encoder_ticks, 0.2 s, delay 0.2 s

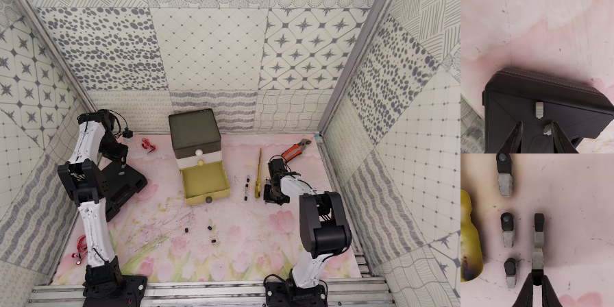R joints 10 103 61 -35 4 15, 346 -257 27, 21 -3 -98, -10 -99 1, 11. L joints 13 141 140 -89 -1 30, 457 416 104, -1 1 -100, -28 -96 0, 31. Camera -91 -79 908, 61 2 -79, 4 -100 1
2161,3215,2736,1646,2097,2214,11,2198,3651,3644,1034,2036,2388,31

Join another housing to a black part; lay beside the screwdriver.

2159,3227,2724,1641,2085,2214,0,2198,3651,3644,1034,2036,2388,32
